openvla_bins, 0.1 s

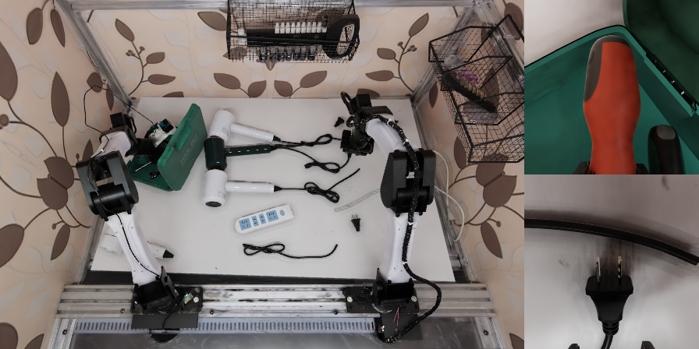R 312 -80 1062, 5 32 95, 97 19 -12, 32. L -319 -92 1084, 60 -2 80, 56 73 -40, 24. Camera 946, -2 -47 -88

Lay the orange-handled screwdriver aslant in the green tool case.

128 128 130 128 128 128 87 128 129 129 128 128 128 0
